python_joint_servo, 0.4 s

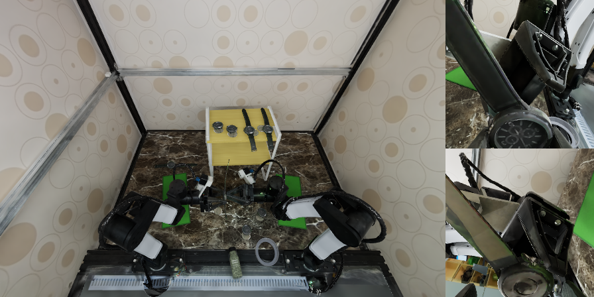R joints 39 92 26 67 -53 75, 204 22 192, -1 100 0, 25 1 -97, 68. L joints -24 88 15 73 66 -17, 202 47 178, 1 -100 1, -96 -1 29, 47. Camera -119 53 876, 64 0 -77, 0 -100 1
right.servo_j([0.674, 1.610, 0.455, 1.168, -0.925, 1.304])
right.gripper.move(0.068)
left.servo_j([-0.417, 1.528, 0.266, 1.274, 1.149, -0.292])
left.gripper.move(0.047)

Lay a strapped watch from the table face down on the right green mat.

right.servo_j([0.707, 1.634, 0.478, 1.143, -0.891, 1.303])
right.gripper.move(0.067)
left.gripper.move(0.041)
